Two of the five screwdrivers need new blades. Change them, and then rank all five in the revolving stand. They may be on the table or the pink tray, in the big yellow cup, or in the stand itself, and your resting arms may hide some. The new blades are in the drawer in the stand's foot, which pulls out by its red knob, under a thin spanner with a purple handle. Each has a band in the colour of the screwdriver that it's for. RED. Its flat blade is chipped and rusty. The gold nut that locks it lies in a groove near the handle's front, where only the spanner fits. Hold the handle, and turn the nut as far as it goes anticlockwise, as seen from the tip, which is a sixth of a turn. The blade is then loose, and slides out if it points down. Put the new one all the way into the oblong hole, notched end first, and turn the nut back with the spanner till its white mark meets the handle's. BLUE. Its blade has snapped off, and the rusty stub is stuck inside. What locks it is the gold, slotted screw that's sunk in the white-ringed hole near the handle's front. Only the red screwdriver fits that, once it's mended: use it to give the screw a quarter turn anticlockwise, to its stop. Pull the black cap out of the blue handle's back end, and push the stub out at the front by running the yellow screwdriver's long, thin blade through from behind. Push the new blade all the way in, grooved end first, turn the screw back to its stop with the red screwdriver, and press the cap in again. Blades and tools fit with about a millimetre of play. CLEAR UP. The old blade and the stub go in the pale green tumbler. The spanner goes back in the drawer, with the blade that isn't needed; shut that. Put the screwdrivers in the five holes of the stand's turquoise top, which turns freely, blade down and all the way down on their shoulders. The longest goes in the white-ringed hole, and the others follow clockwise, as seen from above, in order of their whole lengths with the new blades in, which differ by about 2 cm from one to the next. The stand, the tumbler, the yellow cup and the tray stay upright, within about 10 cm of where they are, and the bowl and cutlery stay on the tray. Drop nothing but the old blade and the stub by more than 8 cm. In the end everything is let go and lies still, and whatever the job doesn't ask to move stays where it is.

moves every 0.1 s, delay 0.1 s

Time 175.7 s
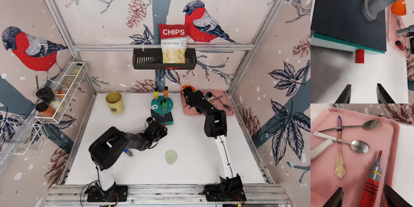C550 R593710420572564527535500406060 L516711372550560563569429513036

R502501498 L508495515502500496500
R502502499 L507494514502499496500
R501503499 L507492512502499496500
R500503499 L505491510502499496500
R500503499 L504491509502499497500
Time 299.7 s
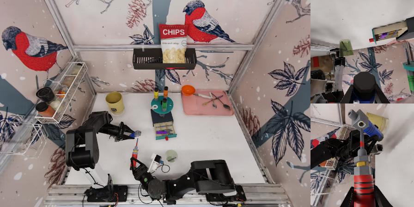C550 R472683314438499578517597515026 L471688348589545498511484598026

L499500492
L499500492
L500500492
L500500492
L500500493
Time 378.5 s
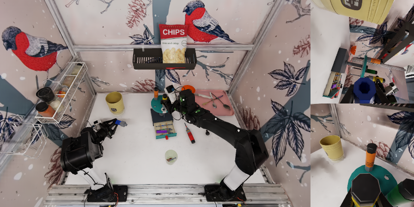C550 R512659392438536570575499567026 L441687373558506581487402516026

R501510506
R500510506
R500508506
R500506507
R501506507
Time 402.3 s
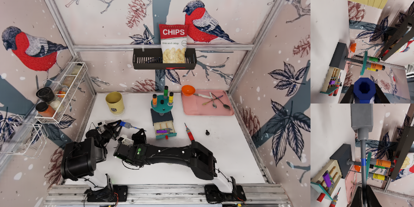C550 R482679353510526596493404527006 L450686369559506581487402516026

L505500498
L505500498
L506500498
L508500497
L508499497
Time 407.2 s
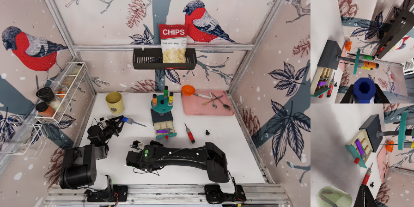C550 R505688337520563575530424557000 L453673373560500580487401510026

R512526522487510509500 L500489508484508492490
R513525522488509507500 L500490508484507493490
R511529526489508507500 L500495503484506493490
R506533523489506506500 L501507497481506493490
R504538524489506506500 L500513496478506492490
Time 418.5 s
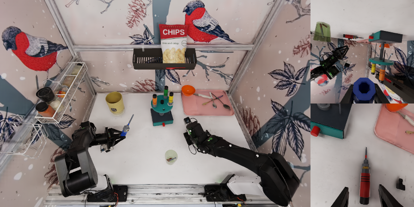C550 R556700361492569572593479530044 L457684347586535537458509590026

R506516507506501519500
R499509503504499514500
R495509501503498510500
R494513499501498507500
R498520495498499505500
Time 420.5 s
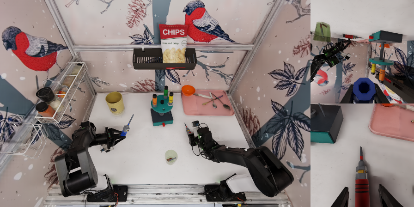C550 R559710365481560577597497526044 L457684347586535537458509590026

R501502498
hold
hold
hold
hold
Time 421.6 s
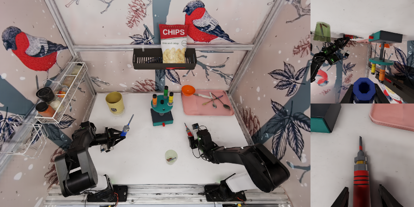C550 R560717363482564575596497526044 L457684347586535537458509590026

R495503504503499501500
R495502504503499501500
R495503504503499501500
R496507503
R496506502
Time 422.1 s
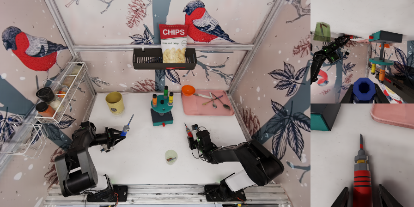C550 R560720363482563575596497526044 L457684347586535537458509590026

R496502503
R496499503
R496499503
R496499502
R497500502
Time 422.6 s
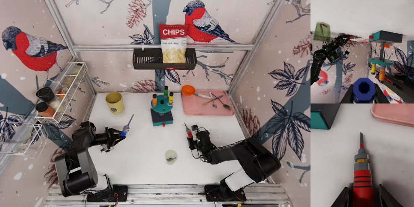C550 R560720364481563576596497526044 L457684347586535537458509590026

R497500501
R498499501
hold
R500499501500500500460
R500500501500500500460
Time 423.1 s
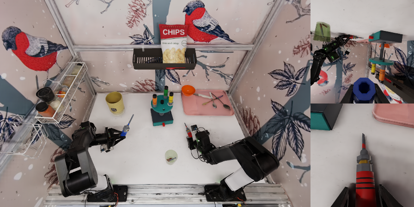C550 R559720364480562576596497527026 L457684347586535537458509590026

R501500500500500500475
R501500501500500500475
R501500500500500500475
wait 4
R500486500
R499471500
R490458491500500499490
R481450485501499498490
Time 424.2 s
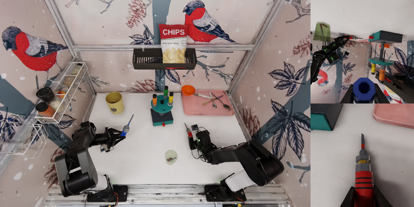C550 R559716363480562576596497528026 L457684347586535537458509590026

R470456472499499496490
R470467463496501493490
R475477464495503492490
R483480469496506492490
R488480475498507493490
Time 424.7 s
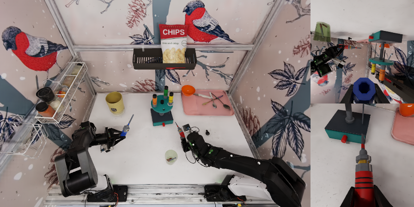C550 R540699351473562574592494538026 L457684347586535537458509590026

R497483486499508495490
R494480487501507496490
R489479486501506496490
R479475481502504496490
R487480488502505497490
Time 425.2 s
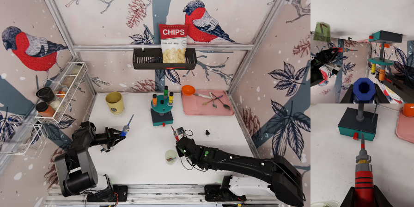C550 R533694343476564573592490539026 L457684347586535537458509590026

R489481489502506496490
R488481487502506495490
R478477483502504495490
R474475481502503496490
R476476483503504495490
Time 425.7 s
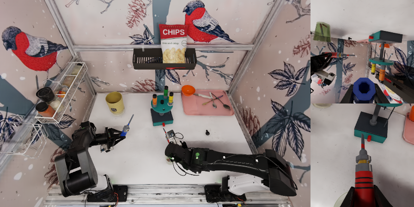C550 R521687335476565572590488541026 L457684347586535537458509590026

R478477483503504494490
R477478484503504494490
R477478484503504494490
R477479485504504494490
R476480485504503494490
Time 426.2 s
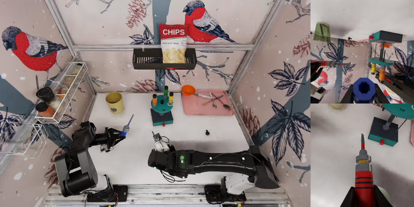C550 R504680326477567571589485544026 L457684347586535537458509590026

R476480486504503493490
R476480487504503493490
R475480487505502493490
R476482487505502493490
R479484489505502492490
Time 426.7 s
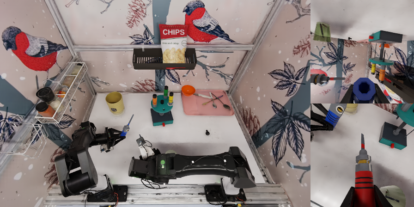C550 R488675318477568570587482546026 L457684347586535537458509590026

R489487494505502493490
R493489499505502493490
R496489503505502493490
R491488504505502495490
R493490504505502495490
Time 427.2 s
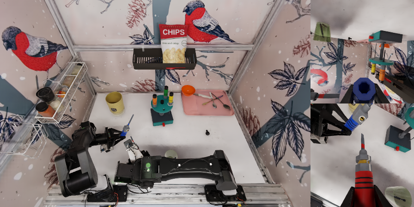C550 R478672316478569569586480547026 L457684347586535537458509590026

R500493504505502494490
R504494507505502494490
R507495510506502495490
R506494512506502496490
R504494514505502496490
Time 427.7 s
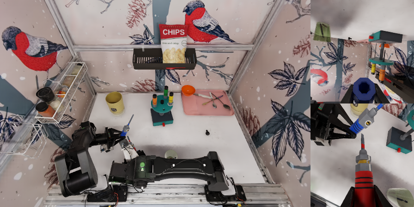C550 R476672316480569569586478547026 L457684347586535537458509590026

R503494516505502497490
R503494516505502497490
R504494513505502497490
R503494509505502498490
R503494507505502498490
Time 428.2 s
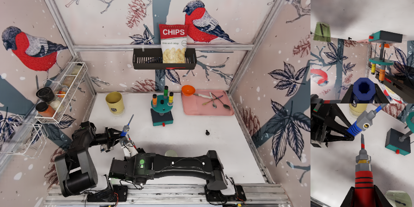C550 R476672319481569570585476547026 L457684347586535537458509590026

R503494507505502499490
R503493507505502499490
R503494506504502499490
R503495505503502499490
R504498503
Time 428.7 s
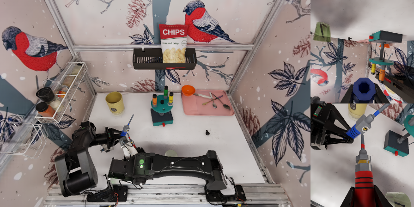C550 R475670320481567572586475545026 L457684347586535537458509590026

R504500502
R503501501
R501501500
hold
hold
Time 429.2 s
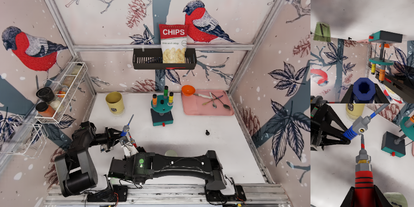C550 R476670320483566573586473544026 L457684347586535537458509590026

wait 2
L500500498
L501499496
L502499494
L504499491
L504499492
L503498493
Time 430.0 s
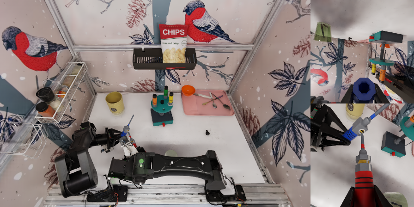C550 R476670321483566573586473544026 L457684346586535537458509590026

L502499496
L501499496
L501499497
L501499497
L501499497
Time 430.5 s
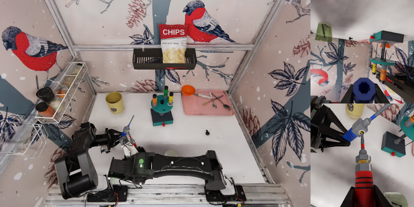C550 R476670321483566573586473544026 L458684345586535537458509590026

L501500498
hold
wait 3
L501499498
L502498496
L503498495
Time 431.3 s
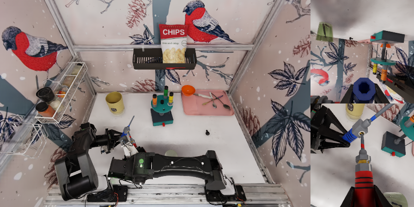C550 R476670321483566573586473544026 L458684344586535537458509590026

L503499495
L502500496
L502500496
L502500497
L501500498
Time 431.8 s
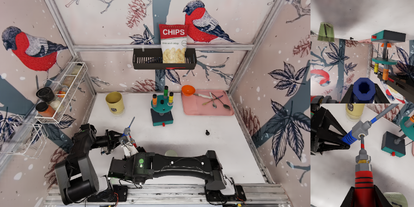C550 R476670320483566573586473544026 L459683343586535537458508590026

hold
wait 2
R499500502497500507490
R498500503494501514490
R498499503491501520490
R497495502489501525490 L501497500
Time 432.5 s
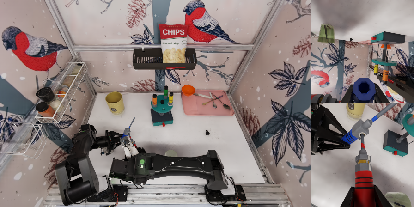C550 R476672320479567571587480544026 L458684342585537537457508590026

R496493502488501527490 L502496500
R495493502488502527490 L502496500
R494493501488502528490 L501496500
R494493501488502528490 L501496500
R494493501487502528490 L501496500
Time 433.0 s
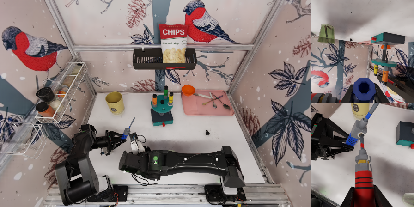C550 R476672320462567563590510543026 L458684342585537537457509590026

R494492501487502529490 L501496501
R494492501487502529490 L501496501
R494492501487502529490 L501496501
R494491501487502529490 L501496501
R495491501487502529490 L501496501
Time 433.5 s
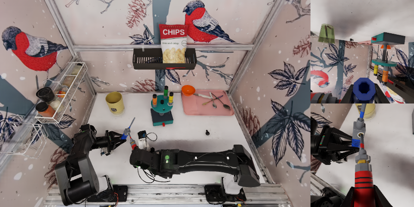C550 R476672320444562555583541537026 L458684342585537537457509590026

R495491501487502529490 L501496501
R495491502487502529490 L501497501
R496491502487501529490 L501497501
R496491502488501529490 L501498501
R496491502488501529490 L501498501
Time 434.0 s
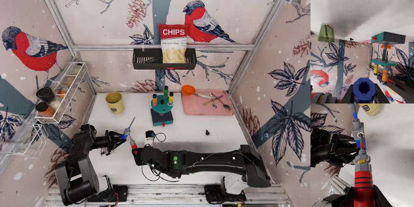C550 R475672320429550549567569528026 L459684342586536537457509590026

R496491501488501529490 L501498500
R497490501487501529490 L501498500
R498490501487501529490 L501498500
R498490501487501528490
R499490501488500528490
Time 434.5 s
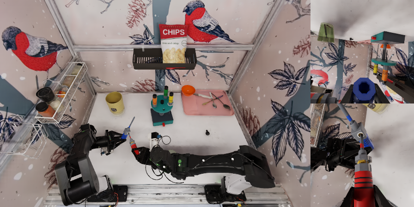C550 R475671320418533547544589515026 L458683343586536537457509590026

R500491501488500528490
R500493501488500528490
R500494501488500528490 L500503499
R500495501488500527490 L499504499
R501495500488500527490 L499504499
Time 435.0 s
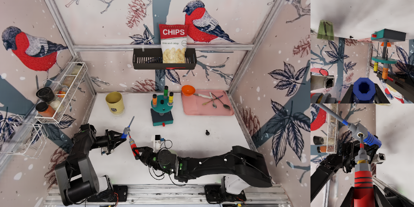C550 R474670320412513546515599502026 L459682343586534538457509590026

R501495500488500527490 L500504498
R502496500491499520490 L500504498
R502496499494499514490 L500504498
R502496500498498503490 L500504497
R503497501501498496490 L500504497
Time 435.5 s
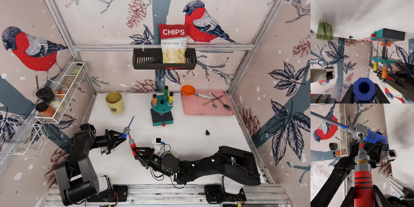C550 R474670320411499546496600493026 L459682343586534538457508590026

R503497501504498491490 L500504497
R502498501505498487490 L500504497
R502498502507498485490 L500504499
R501499502508498483490 L500504499
R502499502507498487490 L500504499
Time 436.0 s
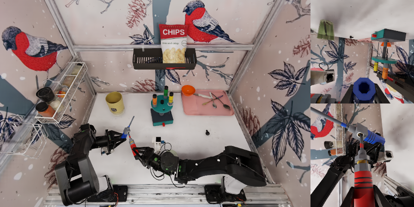C550 R474669320411509545508600497026 L459682343586534537457509590026

R502500502505498491490 L500504499
R504499498504499495490 L500504499
R505498494503499497490 L500504499
R506497491 L500503499
R506496491 L499502500
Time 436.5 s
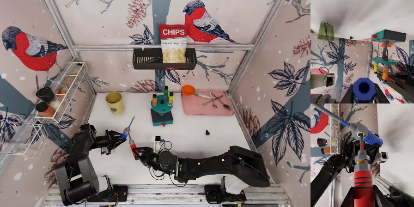C550 R474670319412513545515599500026 L459683342586535537458509590026

R507496491 L499501500
R508495490 L498501502
R509495488 L497501502
R510495487 L497501503
R509495488 L496501503
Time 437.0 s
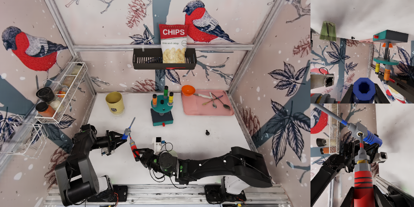C550 R475670317413515547516599500026 L460683342587534536459510591026

R507495491 L496501504
R506495493 L497501503
R505494493501498501490 L498501503
R505494493501498501490 L498501503
R505494493502497501490 L498501502
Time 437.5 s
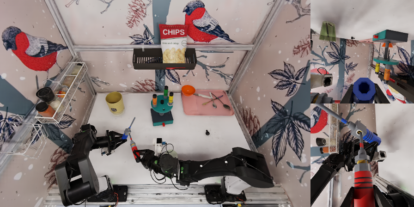C550 R476671316413515547517598500026 L460683342587535536459508591026

R504493494502498502490 L499501501
R503494496
R500496497
R499496499
R499496499
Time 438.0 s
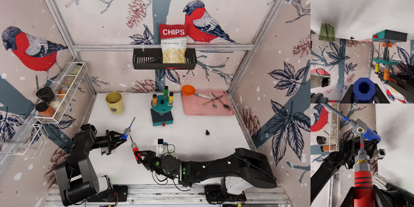C550 R477670315412515546517599501026 L459683342586535536458508591026

R499497499
R499498500
hold
hold
hold
